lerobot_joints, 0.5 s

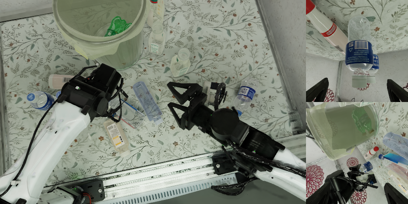R joints 43 52 32 -3 4 111, 247 -84 224, 73 58 -37, -46 1 -89, 87. L joints -36 101 79 -72 -42 86, 315 219 161, 35 57 -74, -84 54 2, 90. Camera 149 -9 771, 17 -3 -98, -20 -98 0
{"right_j1.pos": 43.3, "right_j2.pos": 52.3, "right_j3.pos": 32.4, "right_j4.pos": -3.2, "right_j5.pos": 4.3, "right_j6.pos": 110.5, "right_grip.pos": 93, "left_j1.pos": -35.8, "left_j2.pos": 101.4, "left_j3.pos": 79.3, "left_j4.pos": -72.4, "left_j5.pos": -41.8, "left_j6.pos": 85.6, "left_grip.pos": 96}

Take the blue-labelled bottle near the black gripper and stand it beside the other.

{"done": true}
